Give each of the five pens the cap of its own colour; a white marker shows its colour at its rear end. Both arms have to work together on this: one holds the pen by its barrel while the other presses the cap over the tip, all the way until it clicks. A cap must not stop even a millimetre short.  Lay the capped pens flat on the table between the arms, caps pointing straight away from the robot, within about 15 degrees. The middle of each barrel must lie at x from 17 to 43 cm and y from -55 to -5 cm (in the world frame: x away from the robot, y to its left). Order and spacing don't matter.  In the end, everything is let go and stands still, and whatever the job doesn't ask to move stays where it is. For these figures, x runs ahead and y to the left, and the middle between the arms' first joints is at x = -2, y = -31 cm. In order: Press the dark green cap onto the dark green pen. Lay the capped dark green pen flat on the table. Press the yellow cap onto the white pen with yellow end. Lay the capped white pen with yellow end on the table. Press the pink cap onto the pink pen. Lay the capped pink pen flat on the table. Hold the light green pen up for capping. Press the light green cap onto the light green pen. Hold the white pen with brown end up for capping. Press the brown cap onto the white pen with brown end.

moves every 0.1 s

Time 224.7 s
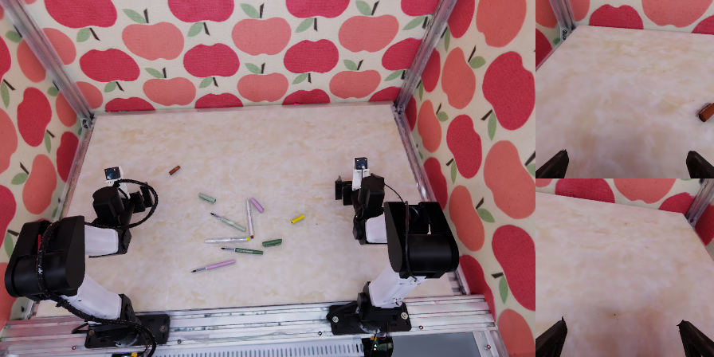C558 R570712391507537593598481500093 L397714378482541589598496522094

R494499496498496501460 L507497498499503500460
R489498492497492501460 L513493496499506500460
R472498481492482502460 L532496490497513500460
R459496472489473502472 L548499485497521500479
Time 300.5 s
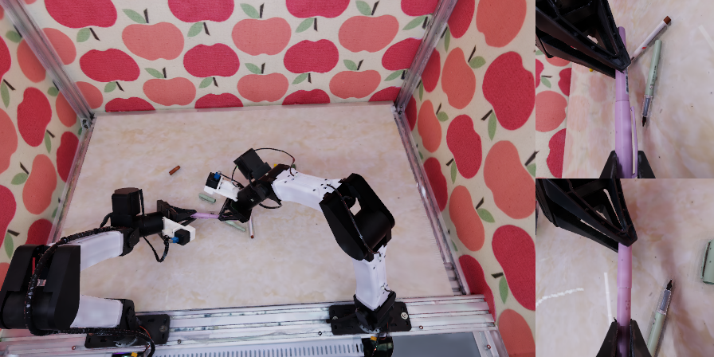C558 R466712353426566487511531595010 L452711354578545543492576436016

R498498501 L503498498
R498499501 L503498498
R498499501 L503498498
R498499501 L503498498
R498499501 L502498499
R498499501 L502498499
R498499501 L502498499
R498499501 L502498499
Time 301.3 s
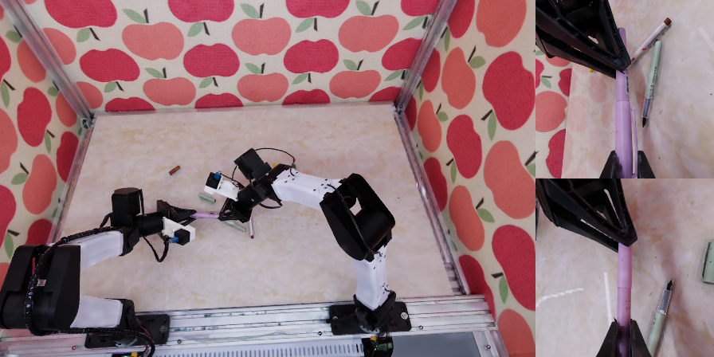C558 R466711353426566487511531595010 L452710354578545543492576436016

R498499501 L502498499
R498499501 L502499499
R498499501 L502498499
R498499501 L502499499
R498499501 L502499499
R498499501 L502499499500501499522
R498499501 L502499499500501500522
L501500499500501500518
R506506494495500496491 L488508509501493507500
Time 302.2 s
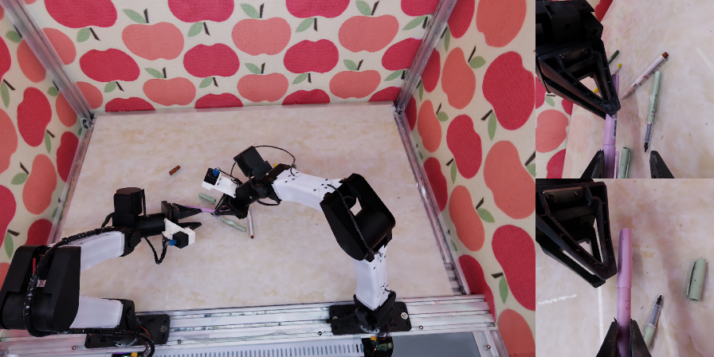C558 R463708356422562491509525596010 L457707350586537534493576436036

R510510491493500494491 L484512513500490509500
R510510491493500494491 L484513513500490510500
R509510490493500494491 L484507508500490510500
R508509490494500494491 L484501503501490509500
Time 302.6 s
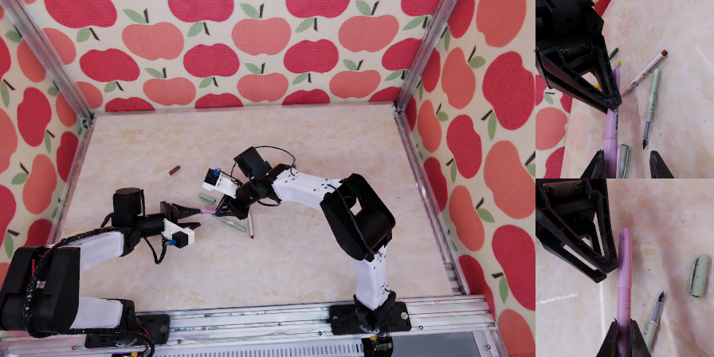C558 R464709355423563490510527596010 L456706350585538536493576435036

R513499496496503495491 L485495496499493509500
R517490502498507497491 L486496491495494509500
R531488513502517498491 L487508502485497510500
R546490523506527498491 L489515517479499510500
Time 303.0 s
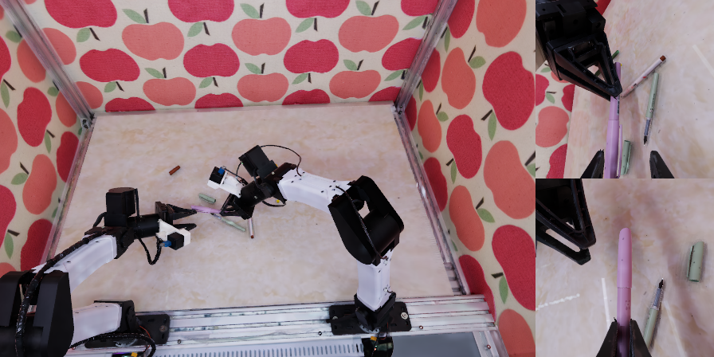C558 R470707356424565495518529594010 L454702349584542534491573432036

R564502535509539495491 L489523534472502512500
R572508547512547494491 L490531536466504514500
R578513554513552493491 L490534536463506516500
R580514559515555492491 L490536531461508518500
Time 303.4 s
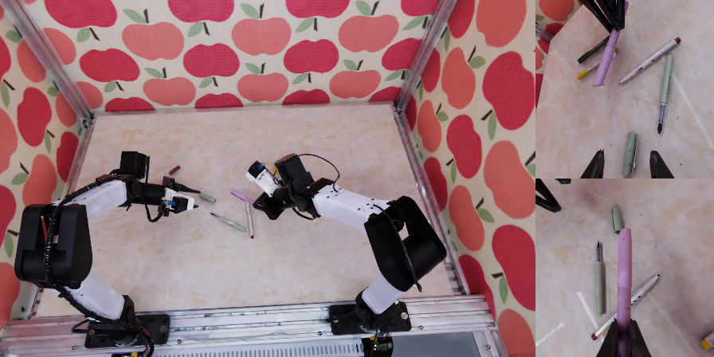C558 R495710366435570531559520579010 L454706367583554516483551415036

R582520561515557491491 L490537524460509519500
R585526561514557489491 L491537517459511520500
R583522557513555489491 L491533505462511519500
R579515553512551489491 L490529496465510518500
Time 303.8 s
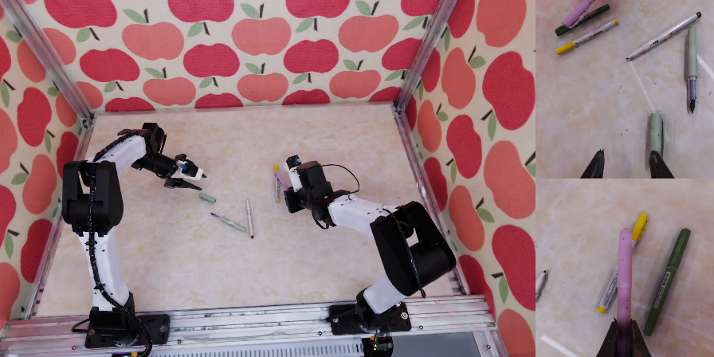C558 R521717380469571563592505539010 L454714383577564492472522407036

R564515542510542490491 L490522484471508516500
R552518531507533491491 L490516479477507514500
R534520520506522494491 L491513475483506512500
R522521513505514496491 L492512478488506510500
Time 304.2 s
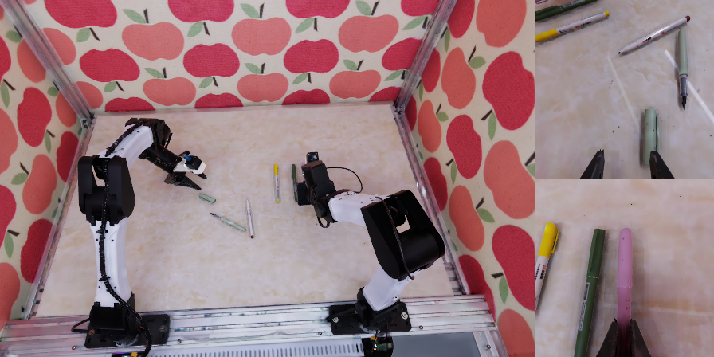C558 R535723388493571570599497512010 L454716384573566480469506405036

R514517509505509497491 L492513481490506509500
R511516506504507497491 L492514484492505509500
R510511505504506498491 L493515486493505509500
R509507504504505498491 L493514487494505508500
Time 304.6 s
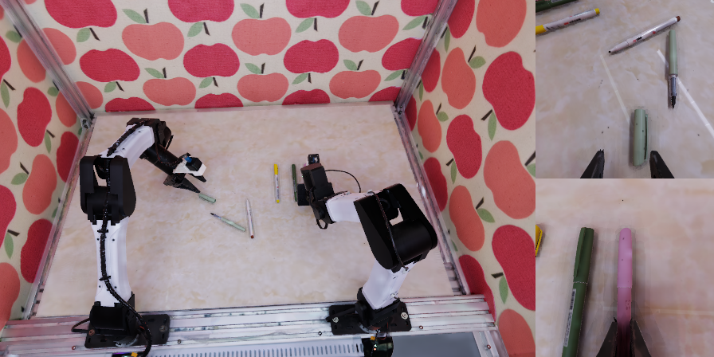C558 R536726389495570572600497509010 L454717381570567476466501406036

R509506502503504497491 L494510491496504506500
R510506502503504497491 L495506495498502504500
R510506501502504497491 L496502498
R510507501502504497491 L498500500
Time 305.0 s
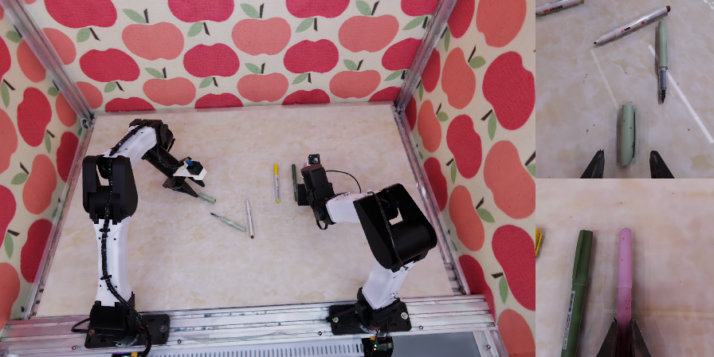C558 R536726389496569573600497508010 L452719379566569472464496407036

R508506501501504497491
R506504501501503498491
R504502500500501499531
R502501500500500499531 L500498501
